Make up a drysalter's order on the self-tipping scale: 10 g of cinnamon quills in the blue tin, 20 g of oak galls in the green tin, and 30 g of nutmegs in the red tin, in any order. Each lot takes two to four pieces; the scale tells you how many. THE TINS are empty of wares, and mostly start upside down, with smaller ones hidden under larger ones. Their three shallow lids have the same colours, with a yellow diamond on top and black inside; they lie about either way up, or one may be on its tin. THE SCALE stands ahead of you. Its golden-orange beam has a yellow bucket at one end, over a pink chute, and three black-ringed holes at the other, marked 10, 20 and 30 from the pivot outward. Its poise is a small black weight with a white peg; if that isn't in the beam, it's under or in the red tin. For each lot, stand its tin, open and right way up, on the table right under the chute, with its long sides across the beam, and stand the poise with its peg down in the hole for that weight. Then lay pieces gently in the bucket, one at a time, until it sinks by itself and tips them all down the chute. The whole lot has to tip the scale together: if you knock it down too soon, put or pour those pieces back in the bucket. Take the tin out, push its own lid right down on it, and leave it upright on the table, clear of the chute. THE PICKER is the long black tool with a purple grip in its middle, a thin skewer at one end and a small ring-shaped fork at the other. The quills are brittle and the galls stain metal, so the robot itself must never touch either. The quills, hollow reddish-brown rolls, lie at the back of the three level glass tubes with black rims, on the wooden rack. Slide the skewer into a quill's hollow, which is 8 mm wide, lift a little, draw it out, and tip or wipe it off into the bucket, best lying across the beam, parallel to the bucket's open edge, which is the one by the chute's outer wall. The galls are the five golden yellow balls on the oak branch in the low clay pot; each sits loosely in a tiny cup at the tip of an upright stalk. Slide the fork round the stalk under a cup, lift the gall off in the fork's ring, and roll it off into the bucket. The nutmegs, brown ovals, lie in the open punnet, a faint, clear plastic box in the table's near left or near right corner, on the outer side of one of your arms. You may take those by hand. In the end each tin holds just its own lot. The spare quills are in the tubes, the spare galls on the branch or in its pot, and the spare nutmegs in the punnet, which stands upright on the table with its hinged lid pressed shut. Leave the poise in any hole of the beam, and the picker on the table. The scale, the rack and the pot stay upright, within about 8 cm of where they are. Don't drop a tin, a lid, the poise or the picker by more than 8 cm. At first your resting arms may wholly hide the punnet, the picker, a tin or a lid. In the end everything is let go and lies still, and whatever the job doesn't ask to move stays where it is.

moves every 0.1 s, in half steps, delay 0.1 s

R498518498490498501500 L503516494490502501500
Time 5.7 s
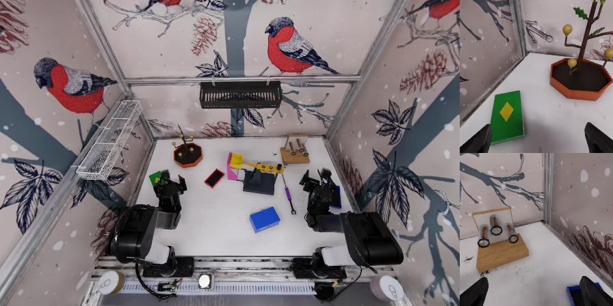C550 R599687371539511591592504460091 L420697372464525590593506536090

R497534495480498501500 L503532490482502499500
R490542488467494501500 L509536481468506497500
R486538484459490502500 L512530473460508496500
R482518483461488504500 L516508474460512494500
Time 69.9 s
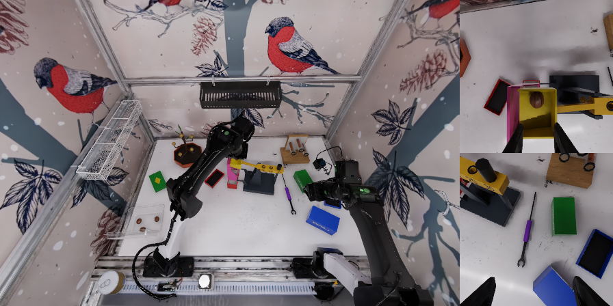C550 R581673345486582555597500525076 L504666384508589545599499483027

L498506500
L498506500
L500506500
L500506500
L502506500
L502506502
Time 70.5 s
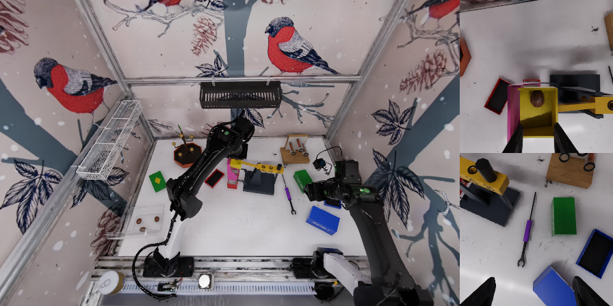C550 R581673345486582555597500525076 L503667384508589544599500483027

L502504502
L502504502
L502504502
L502504502
L502504502
L502504502
L502504502
L502504502
L502504502
L502502502500502500500
L502502502498504498500
L487494494497506493500
L476486484496510487500
L455478473497508479507
L444448470505506468507
L444440470514506462500
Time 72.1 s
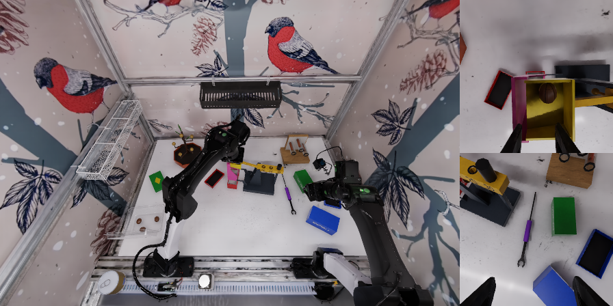C550 R581673345486582555597500525076 L496672380510592537598496482034

L450450470516508458500
L452482467514510460500
L452504467514510462500
L449520462514512462500
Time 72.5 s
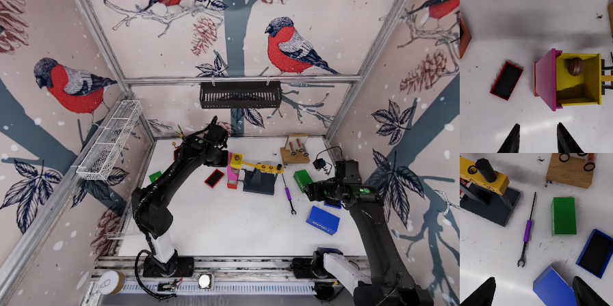C550 R581673345486582555597500525076 L483672373523589539597482483034

L447524460516516462500
L439534451518520462500
L434542442518522462500
L428556427515526464500
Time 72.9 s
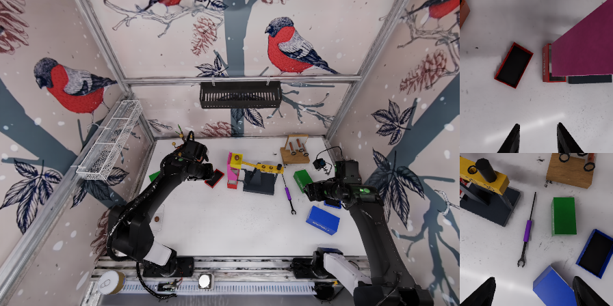C550 R581673345486582555597500525076 L468685363536585538593469482034

L425562416515528466500
L423558408513528466500
L417552401513526466500
L414528409511516469500
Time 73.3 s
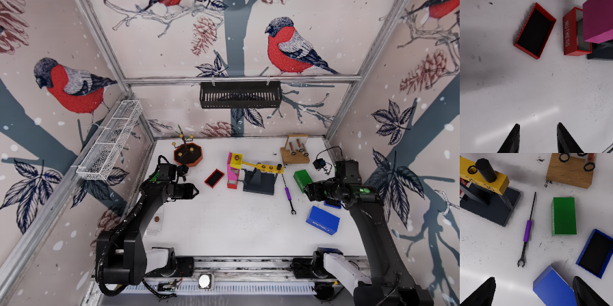C550 R581673345486582555597500525076 L449699349548580536588456482034

L414512411508510471500
L411494420503502482500
L404488423493494493500
L401490429480492509500
